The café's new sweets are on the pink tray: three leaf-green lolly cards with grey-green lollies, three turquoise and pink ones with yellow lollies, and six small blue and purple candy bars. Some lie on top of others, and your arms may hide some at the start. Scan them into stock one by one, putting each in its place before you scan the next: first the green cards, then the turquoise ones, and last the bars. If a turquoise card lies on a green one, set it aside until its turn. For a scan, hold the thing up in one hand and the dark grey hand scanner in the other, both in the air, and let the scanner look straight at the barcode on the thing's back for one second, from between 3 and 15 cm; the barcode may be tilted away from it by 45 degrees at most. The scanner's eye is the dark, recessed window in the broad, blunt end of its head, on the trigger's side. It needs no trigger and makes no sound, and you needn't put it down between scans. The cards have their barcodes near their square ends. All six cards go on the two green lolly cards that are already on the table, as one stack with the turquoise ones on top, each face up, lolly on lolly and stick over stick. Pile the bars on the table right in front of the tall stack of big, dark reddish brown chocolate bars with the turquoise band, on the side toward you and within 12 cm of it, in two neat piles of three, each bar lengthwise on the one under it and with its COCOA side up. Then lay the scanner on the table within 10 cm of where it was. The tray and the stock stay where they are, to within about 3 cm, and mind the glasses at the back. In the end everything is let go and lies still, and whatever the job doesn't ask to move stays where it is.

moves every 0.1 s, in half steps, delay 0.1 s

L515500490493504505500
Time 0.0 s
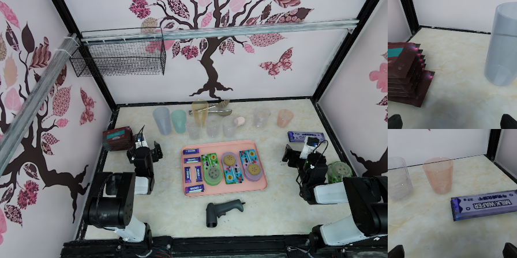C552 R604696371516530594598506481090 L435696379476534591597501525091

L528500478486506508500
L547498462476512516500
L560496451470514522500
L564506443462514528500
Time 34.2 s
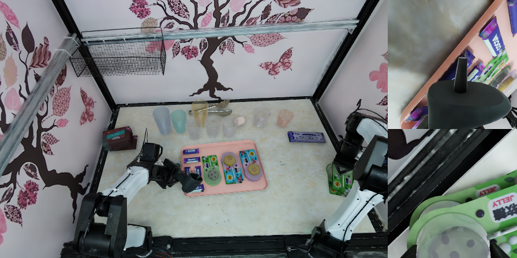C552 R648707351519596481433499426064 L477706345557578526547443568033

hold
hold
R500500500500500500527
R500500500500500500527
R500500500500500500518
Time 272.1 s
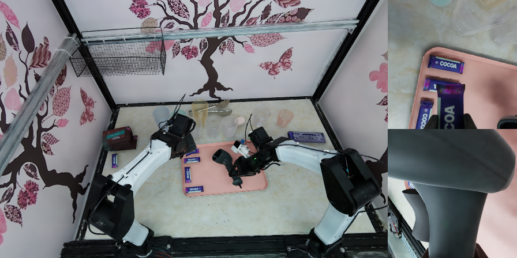C552 R531704343431571488568569525033 L480686368512587548592472527023

L417532502502510510490
L418530504502510510490
L420528505502510510490
L420528505502510512490
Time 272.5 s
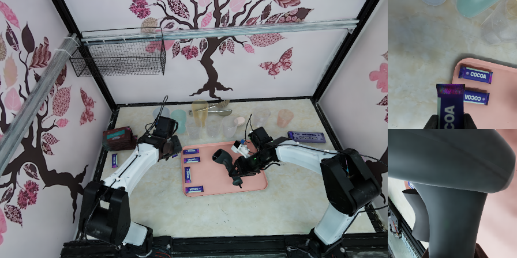C552 R531704343431571488568569525033 L465689369508587549593476527023

L422530505502510512490
L422530505502510512490
L420530505502510510490
L420530505502512510490
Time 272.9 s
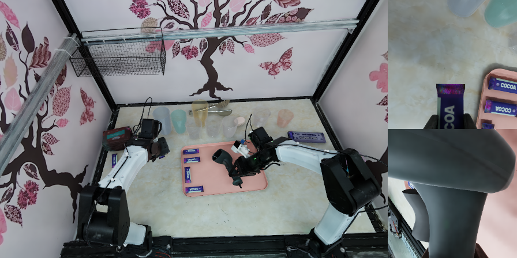C552 R531704343431571488568569525033 L451692369503587550594481528023

L420530505502512510490
L422532505502512510490
L423534506502512510490
L425538506500512511490
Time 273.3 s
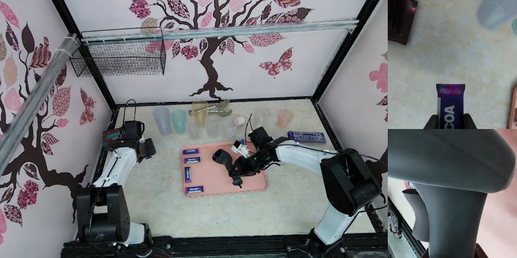C552 R531704343431571488568569525033 L436693370499585552595485528023

L423544506498512511490
L422546505497512510490
L423544506499512509490
L423542506499512509490
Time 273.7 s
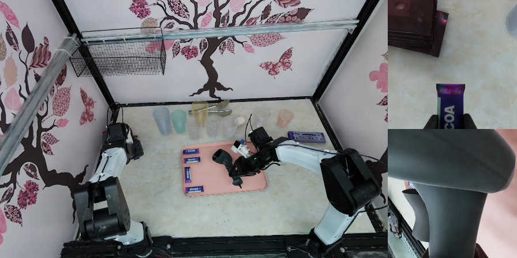C552 R531704343431571488568569525033 L422696371494585552596489528023

L422540509500512511490
L423536511502512510490
L420532514504512509490
L422526520505512509490
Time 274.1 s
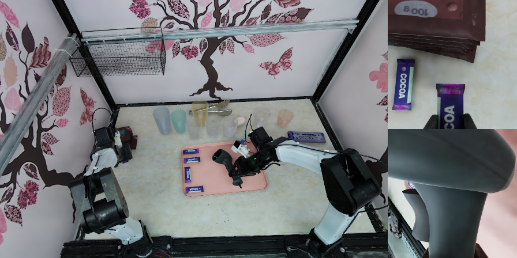C552 R531704343431571488568569525033 L409702370491586551596494527023

L428520524506510510490
L451514523505510509490
L465518520505510507490
L471524518504510505490
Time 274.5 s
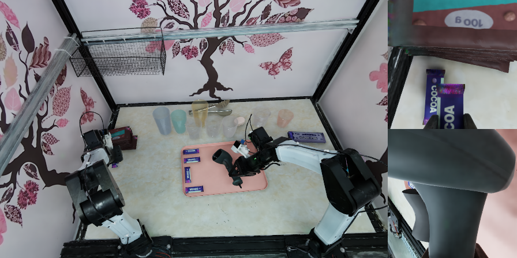C552 R531704343431571488568569525033 L400704371488585552597498526023

L469530514503508503490
L471530513503506503490
L478522515505506502490
L486520514504506500490
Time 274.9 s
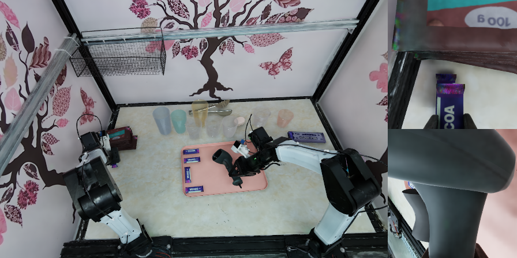C552 R531704343431571488568569525033 L396707371487584552597499525023

L490524513504506500490
L494528511504506499490
L495532508502506499490
L498534505
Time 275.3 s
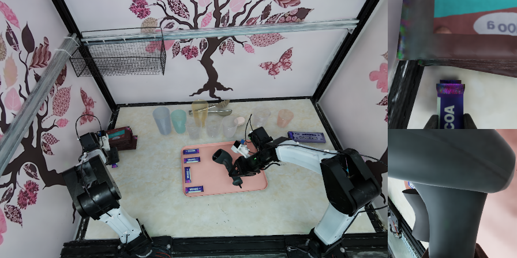C552 R531704343431571488568569525033 L394708373487583554597500524023

L499530503
L502528499
L503526497
L503526497
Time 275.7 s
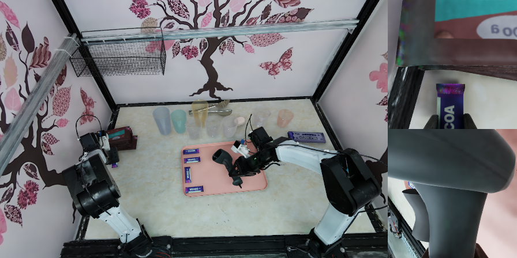C552 R531704343431571488568569525033 L394709374486583555597500524023

L505528496499504496490
L505528496499504496490
L504526494
L505518496
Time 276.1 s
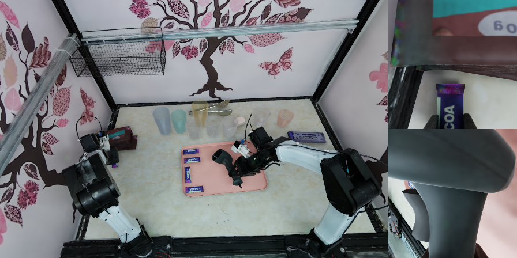C552 R531704343431571488568569525033 L394711373488583554597499523023

L502506499
hold
hold
hold
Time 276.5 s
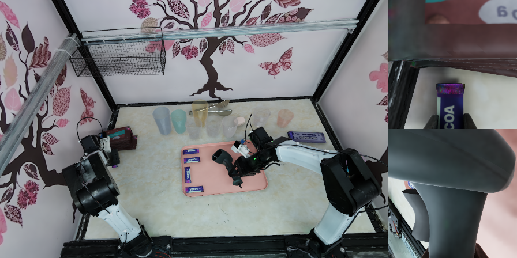C552 R531704343431571488568569525033 L394712373488583555597499522023

hold
hold
L499500498499500498518
L499500498499500498518
L499500498499500498514
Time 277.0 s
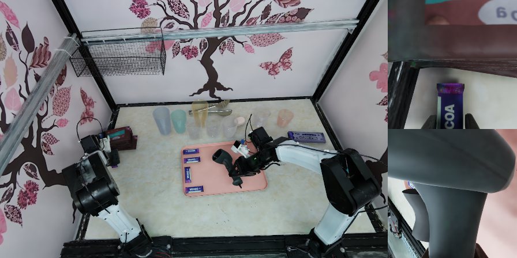C552 R531704343431571488568569525033 L394712373489583555597499522039

hold
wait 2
L502486499
L502470499
L515456501496506501500
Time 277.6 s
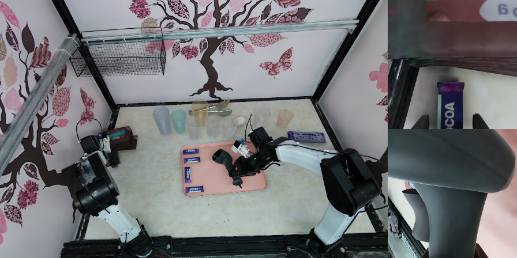C552 R531704343431571488568569525033 L395713372490584553597498522040

L524438506498512505500
L548436507495526508500
L569446505492536512500
L589462504485544512500
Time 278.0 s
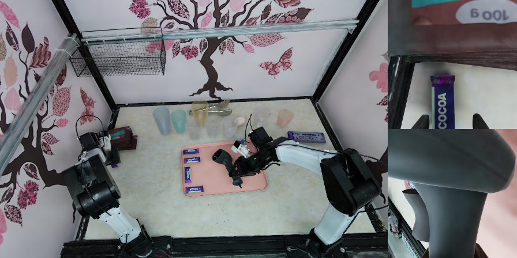C552 R531704343431571488568569525033 L399707373493586551599500514040

L595474497484546513500
L593476496484548513500
L588474496484548515500
L585472497488548513500
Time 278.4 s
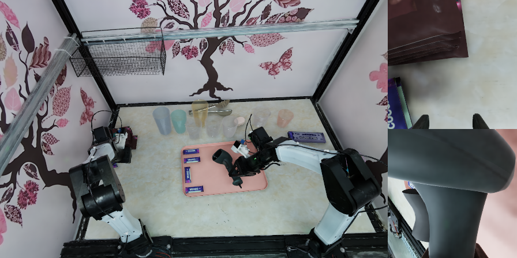C552 R531704343431571488568569525033 L415707372503590543599502488040

L587472496490548513500
L586472494490548513500
L588472494491550510500
L588472496493550509500
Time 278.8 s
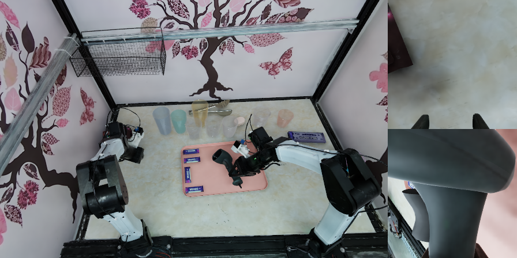C552 R531704343431571488568569525033 L430706372511593535593504463040

L588476494492550507500
L591478492491550505500
L593482492493552503500
L595488491491552499500
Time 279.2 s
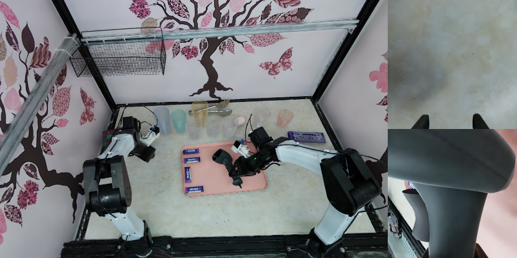C552 R531704343431571488568569525033 L446704373517594529578505437040

L596494486490552497500
L596494486492552495500
L598492487492554495500
L601492489493554494500
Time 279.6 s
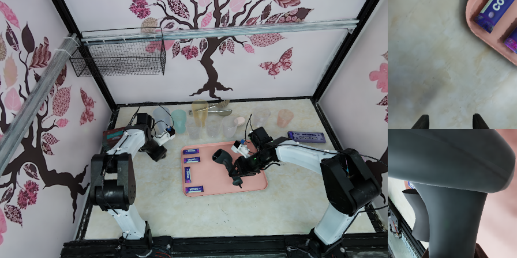C552 R531704343431571488568569525033 L458704372524595521561502421040

L601492489495554493500
L601490484496554491500
L592490483498550488500
L570490486498538490500
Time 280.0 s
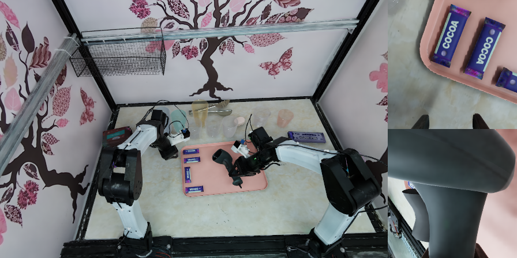C552 R531704343431571488568569525033 L473703372532594513538500408040

L561490485496532491500
L555490487497528493500
L556490489497528493500
L551492487497526493500
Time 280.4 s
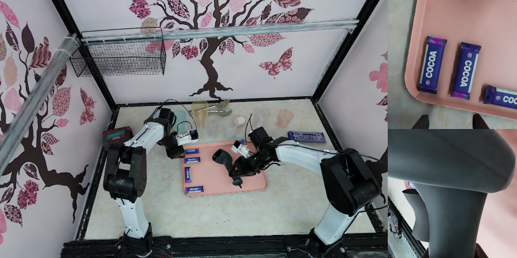C552 R531704343431571488568569525033 L480703372537593509524500403040

L539494485496520495500
L533494485496516495500
L531492486496514495500
L532492488496514495500
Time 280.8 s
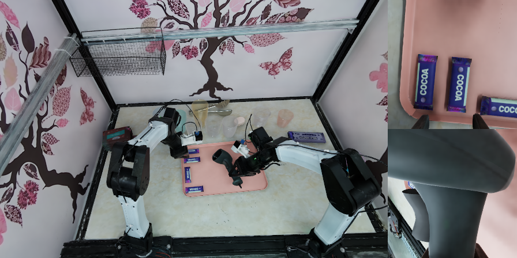C552 R531704343431571488568569525033 L484703372539592506517500401040

L534492489496514495500
L534492489496514495500
L531492486496512495500
L523492487494510496500
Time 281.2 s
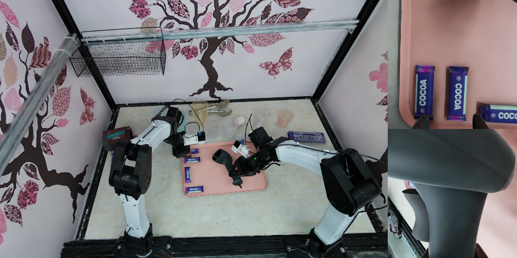C552 R531704343431571488568569525033 L487703372540592505512500401040

L516492487495506498500
L515492488495506498500
L514494486495504498500
L515494488495504498500
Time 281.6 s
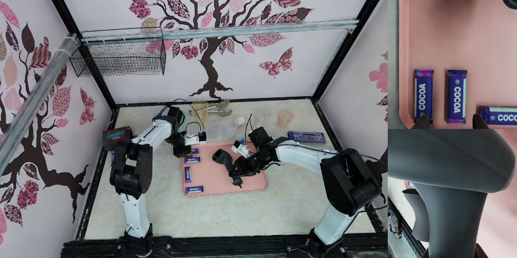C552 R531704343431571488568569525033 L488703372541591503510499400040

L512494491
L508496493
L502498495
hold
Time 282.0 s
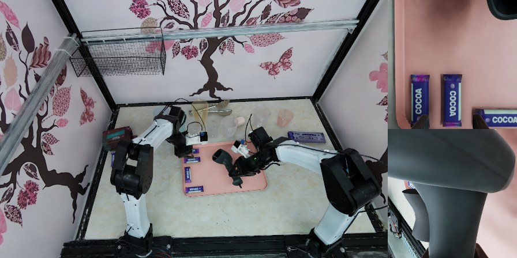C552 R531704343431571488568569525033 L489702370541591501509497400040

hold
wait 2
L501518502
L501532502502500499500
L500542500
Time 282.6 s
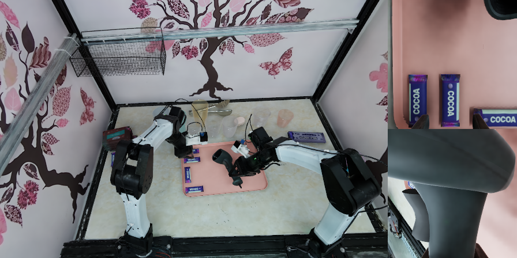C552 R531704343431571488568569525033 L490702371542591501508498400040

L499544498502498499500
L499538498
L501532502
L501530502
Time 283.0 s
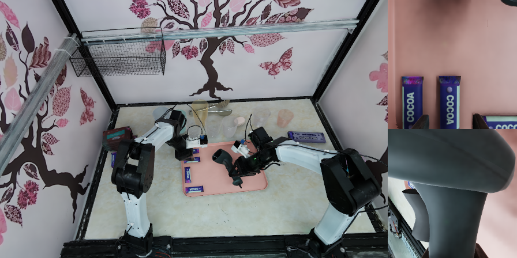C552 R531704343431571488568569525033 L490707370542591502508498400040

L500530500
L499532498
L499532498502498499500
L499526498
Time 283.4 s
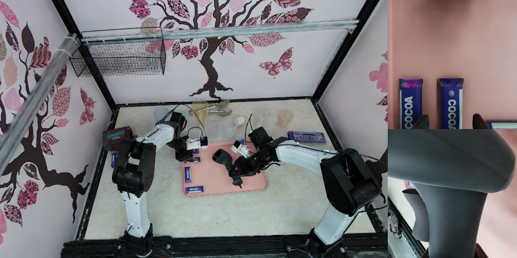C552 R531704343431571488568569525033 L490710370542591502508499400040

L499520496
L499514498
L499512496
L499512496
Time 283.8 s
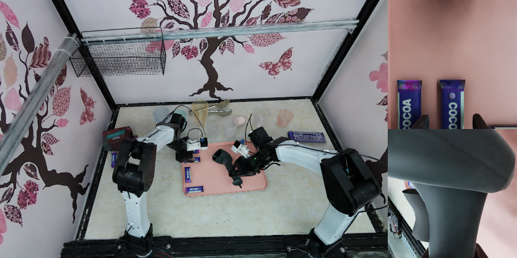C552 R531704343431571488568569525033 L490711371542591504508500400040

L498512494
L499510496
L499506498
hold
